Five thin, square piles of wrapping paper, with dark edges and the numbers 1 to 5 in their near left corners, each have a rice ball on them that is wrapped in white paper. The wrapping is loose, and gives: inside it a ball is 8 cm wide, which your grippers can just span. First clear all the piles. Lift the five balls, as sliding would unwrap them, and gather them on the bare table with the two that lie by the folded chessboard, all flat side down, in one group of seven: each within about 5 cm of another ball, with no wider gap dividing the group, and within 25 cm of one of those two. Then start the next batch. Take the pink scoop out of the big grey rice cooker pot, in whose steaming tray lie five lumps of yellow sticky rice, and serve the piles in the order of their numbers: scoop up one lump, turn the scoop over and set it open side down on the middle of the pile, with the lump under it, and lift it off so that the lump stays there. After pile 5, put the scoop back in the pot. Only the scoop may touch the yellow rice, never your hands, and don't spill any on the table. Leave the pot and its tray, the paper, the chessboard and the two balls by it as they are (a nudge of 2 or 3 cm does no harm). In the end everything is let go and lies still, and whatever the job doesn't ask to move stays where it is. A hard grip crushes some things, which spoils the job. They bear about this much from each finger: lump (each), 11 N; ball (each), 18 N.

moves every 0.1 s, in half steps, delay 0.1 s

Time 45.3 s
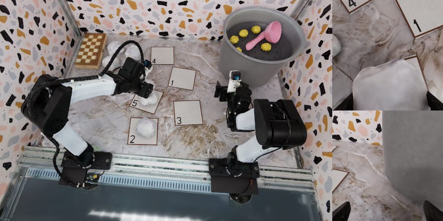C563 R570687384504526596600493498093 L474693381531582549585499448076

L434474527506482497500
L421476532504480498500
L437476529506484497500
L439472532508484497500
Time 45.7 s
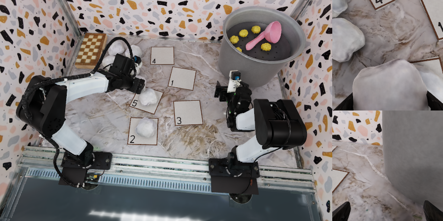C563 R570687384504526596600493498093 L463693386525581552591499458076

L441470534510484495500
L432464543514482495500
L442464540514484495500
L450488537514486497500
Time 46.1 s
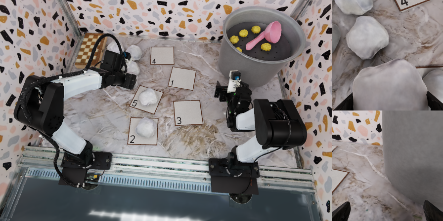C563 R570687384504526596600493498093 L453692391521581555594499467076

L457514535514488497500
L469516527512490497500
L480536520508494497500
L493542513506498499500
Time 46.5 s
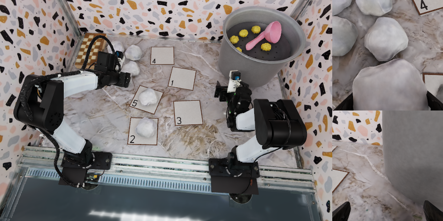C563 R570687384504526596600493498093 L446696394518578559596499473076

L499544510
L499538506504500500500
L499526506504500500500
L499514508504498500500
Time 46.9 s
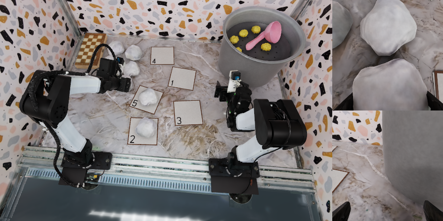C563 R570687384504526596600493498093 L446705393517580558596499473076

L499510508
L496512504502498500500
L496508502
L496510500498500500500
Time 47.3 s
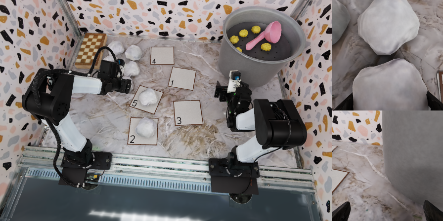C563 R570687384504526596600493498093 L446707394517579559596499473076

L496510500
L496514500
L494514499498498500500
L494512499
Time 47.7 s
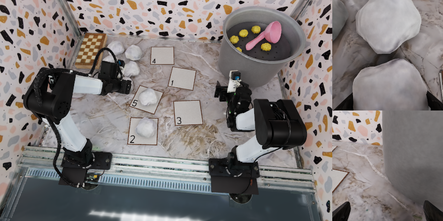C563 R570687384504526596600493498093 L446708394517579558596499473076

L494510497
L494510497496498500516
L494510497496498500516
L493510495496498500510
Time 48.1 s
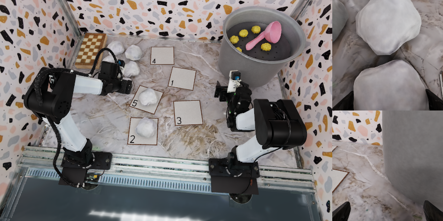C563 R570687384504526596600493498093 L446708394518578560596499473086

L493514489492498503500
L493516487492498503500
L495516486492500503500
L495516486492500503500
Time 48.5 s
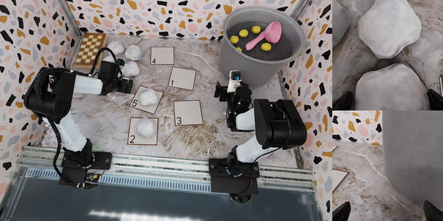C563 R570687384504526596600493498093 L446708395518578560596499473091

L495514488492500503500
L497508490
L499504494
hold
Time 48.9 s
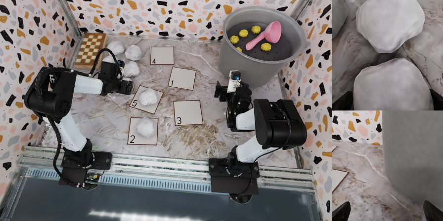C563 R570687384504526596600493498093 L445710393517580558596499473091

hold
hold
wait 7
L494478484492500503500
L488460465484500504500
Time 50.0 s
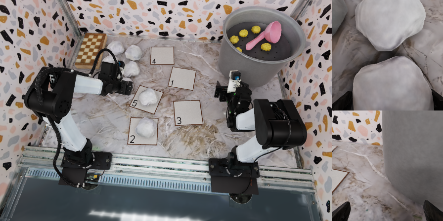C563 R570687384504526596600493498093 L445710393516581557596499473091

L490422459483500506500
L496390460484502506500
L522402462483510508500
L545434453479516510500
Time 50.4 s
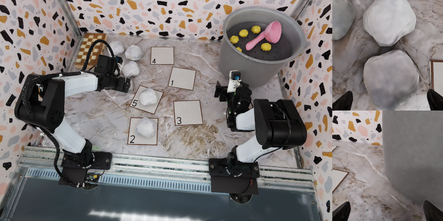C563 R570687384504526596600493498093 L444698390515584553596500473091

L555470448475520513500
L558494438469522513500
L558502440469522515500
L555508446469520515500
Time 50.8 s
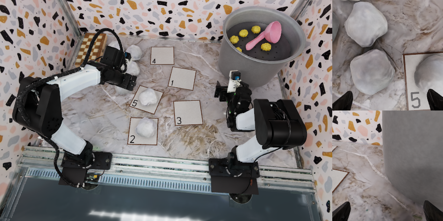C563 R570687384504526596600493498093 L454690384517588543592501462091

L556512442467522515500
L553510444469520515500
L549508449471520515500
L534506458479514510500
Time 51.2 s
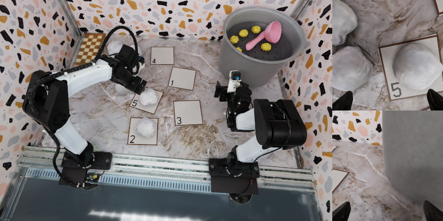C563 R570687384504526596600493498093 L465691378516594530586502450091

L527506469483510508500
L524502477486508505500
L531500485490508503500
L531498487492508501500
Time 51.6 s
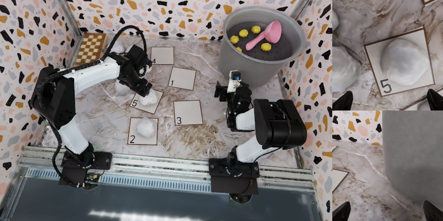C563 R570687384504526596600493498093 L470691375513596523583502444091

L525500485492506501500
L521500490492504501500
L521500490492504501500
L521500490494504501500
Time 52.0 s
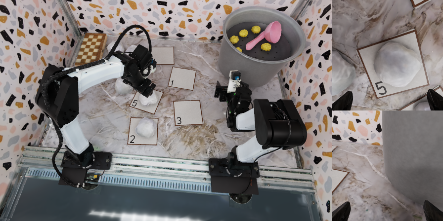C563 R570687384504526596600493498093 L474691374513597521581502442091

L521500488494504501500
L517500488494504501500
L511500491494502501500
L505502491
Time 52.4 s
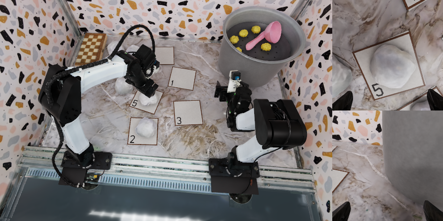C563 R570687384504526596600493498093 L476690374513597520580502440091

L503502492
L503502492
L503502492
L503502494
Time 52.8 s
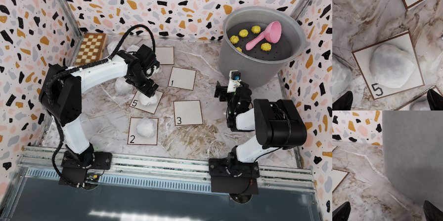C563 R570687384504526596600493498093 L476691373513597520580501439091

L504500496
hold
hold
hold
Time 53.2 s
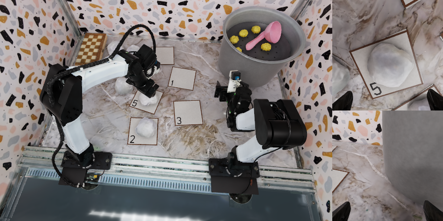C563 R570687384504526596600493498093 L477691373513597518579500439091

hold
L509524513504500496500
L521546526509500493500
L519570524507500493500
L510584515
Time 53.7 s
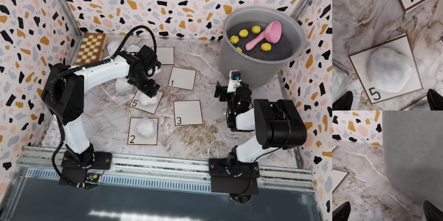C563 R570687384504526596600493498093 L478694374515597519580500439091

L503574506502500500500
L500562504500500500500
L500546504
L498538500500500500500
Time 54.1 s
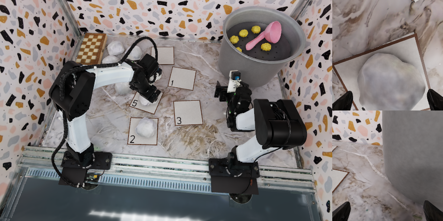C563 R570687384504526596600493498093 L478705374514597518580500439091

L496526498
L496516500
L496512498500500500495
L494512497500500502495
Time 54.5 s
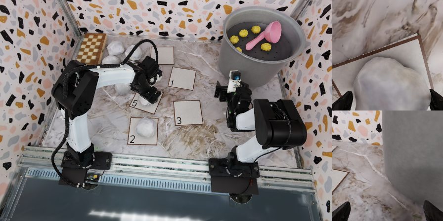C563 R570687384504526596600493498093 L479708375514597518580500439090

L494512497500500502495
L494512497500500502495
L494510497500500502495
L496506498500500502495
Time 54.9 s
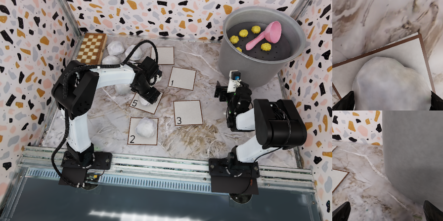C563 R570687384504526596600493498093 L478708374514597518580500439083

L498502500500500500495
L498502498500500500495
L498502498498500500495
L498502498498500500495
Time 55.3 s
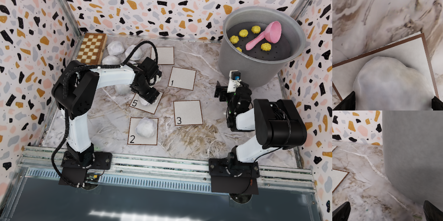C563 R570687384504526596600493498093 L478709375513597519580501440078

L500502498498500500495
L500502498498500500508
hold
hold
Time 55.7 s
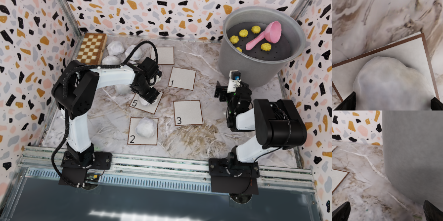C563 R570687384504526596600493498093 L478709375513597519580501440076

L491490487494500505500
L481478474489500507500
L481448474489500507500
L481416476489500507500
L498386496500500500500
L519362524515500490500
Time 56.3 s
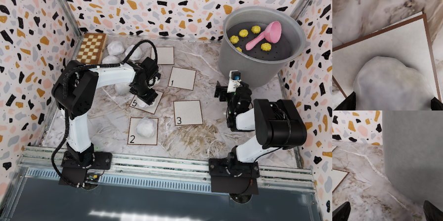C563 R570687384504526596600493498093 L475707370508599510580500439076

L524376534521500486500
L519404528519500486500
L508436515513500491500
L505450510511500493500
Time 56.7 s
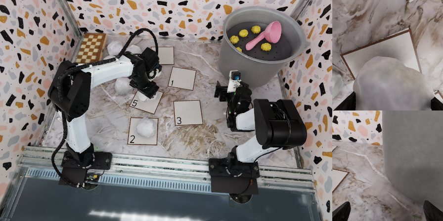C563 R570687384504526596600493498093 L477697373510599513580499439076

L507450513513500493500
L510448515513500493500
L508452515513500493500
L508460515511500493500
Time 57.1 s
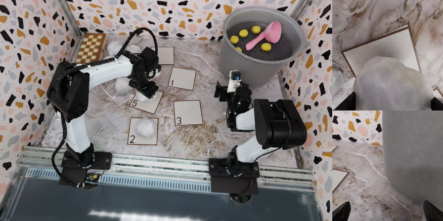C563 R570687384504526596600493498093 L477695373511599513579499439076

L505476512508500495500
L505494508
L502504504
L500504502
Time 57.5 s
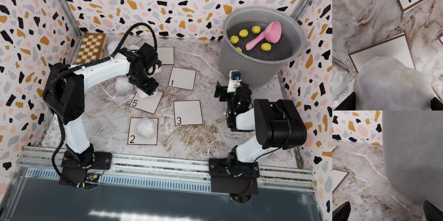C563 R570687384504526596600493498093 L478690374514597517580499439076

L500504504
L500504502
L502504502
L502504502
L500504502
L500504502
L500504502
L500504502
L477504514500492500500
L454504525500486500500
L431504535500478502500
L414504539500474502500
L411506533498474502500
L412504527498476502500
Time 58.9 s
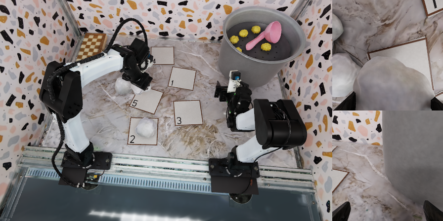C563 R570687384504526596600493498093 L469690381512597520586500449076

L414502525498476500500
L414500523498476500500
L412500523498476500500
L412498523498476500500
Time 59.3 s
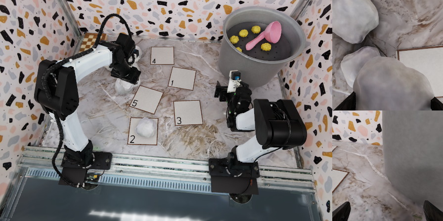C563 R570687384504526596600493498093 L455691388509597521593500462076

L414498525498476500500
L416498527498476500500
L417498529498476500500
L419500530496476500500
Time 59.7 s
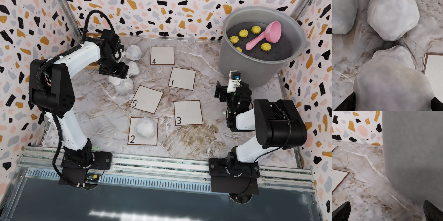C563 R570687384504526596600493498093 L441690393506597523597499477076

L421506536498476500500
L426508540500478500500
L428508544502478500500
L447506536504484500500
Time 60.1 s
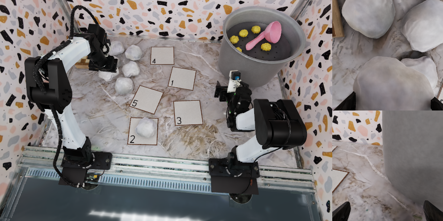C563 R570687384504526596600493498093 L429689401503597525599499490076

L457530531504486500500
L466554526504490500500
L478556518502492500500
L484568504498494500500
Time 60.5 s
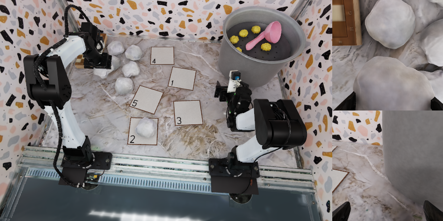C563 R570687384504526596600493498093 L422692406501596528600500497076

L491566493
L495564490496498498500
L495554492
L495548490496498498500
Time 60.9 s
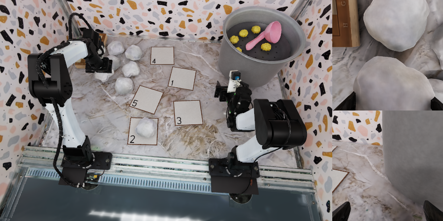C563 R570687384504526596600493498093 L421700406500596527600500498076

L497542488494498499500
L497540486494498499500
L496540484492498499500
L496538480492498499500
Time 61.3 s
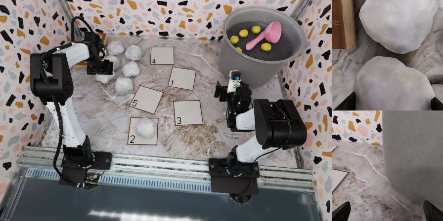C563 R570687384504526596600493498093 L421704407500596527600500498076

L496536478492498499500
L496538478492498499500
L496536478492498499500
L496532480492498499500
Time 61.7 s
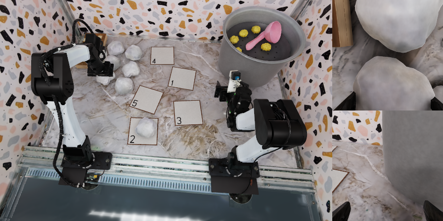C563 R570687384504526596600493498093 L421706406500597526600500498076

L496528482492498499500
L496524482494498499516
L496522482494498499516
L496522482494498499509
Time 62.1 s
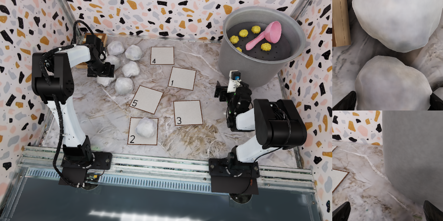C563 R570687384504526596600493498093 L421707406500597526600500498086

L496524476490498499500
L495524474490498499500
L498520478490500499500
L500514484492500499500
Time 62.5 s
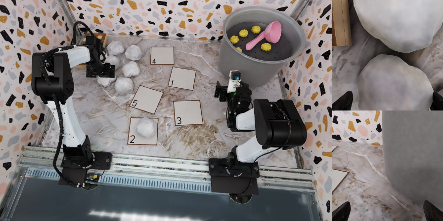C563 R570687384504526596600493498093 L420708405500597525600500498091

L501508490
L501508492
L501506494
L502506496
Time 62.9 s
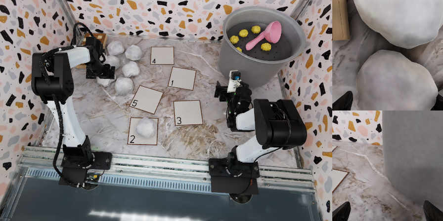C563 R570687384504526596600493498093 L420709404500597523600500498091

hold
hold
hold
hold
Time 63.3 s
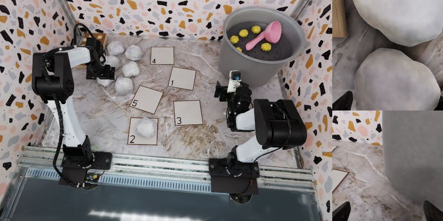C563 R570687384504526596600493498093 L420710403500598522600500498091

L500472484494500501500
L499446466486500499500
L501406474492502501500
L505366493504506500500
L529360489516518498500
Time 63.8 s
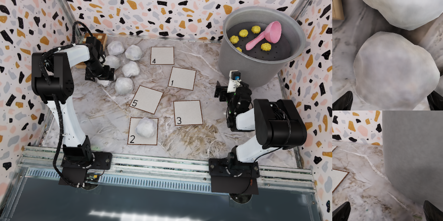C563 R570687384504526596600493498093 L420706399500599514600500498091

L553374472522530498500
L566420443514534499500
L573460426506536499500
L566486423502534502500
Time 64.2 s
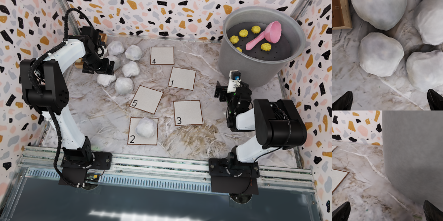C563 R570687384504526596600493498093 L426690395503597522599500488091

L545488445502526502500
L543482451506526499500
L547478453510526499500
L556480438508530499500
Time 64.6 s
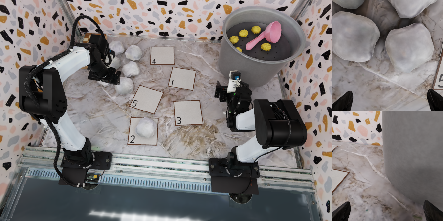C563 R570687384504526596600493498093 L434692384505598518597500475091

L550478455510526497500
L548478459510526497500
L549482453510526497500
L556484440508528497500
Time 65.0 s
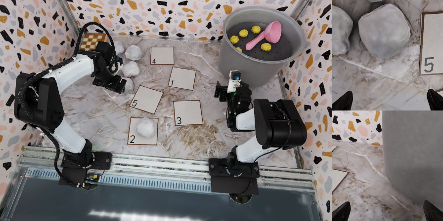C563 R570687384504526596600493498093 L441691374508598517593499463091

L548482455510524497500
L546482457510522497500
L547486451508524497500
L556488440508528497500
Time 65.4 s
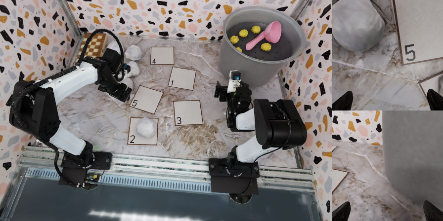C563 R570687384504526596600493498093 L448691365510598516587499451091

L546484455508522497500
L544484457510520495500
L547486451508520495500
L556488438508524495500
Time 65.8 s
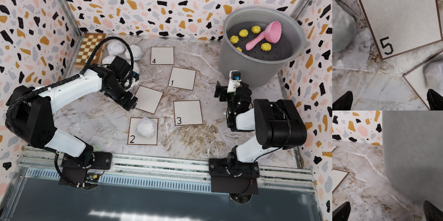C563 R570687384504526596600493498093 L455692356512598515580499439091

L546486455508518495500
L542486457508516495500
L543488453508516495500
L551488445508520495500
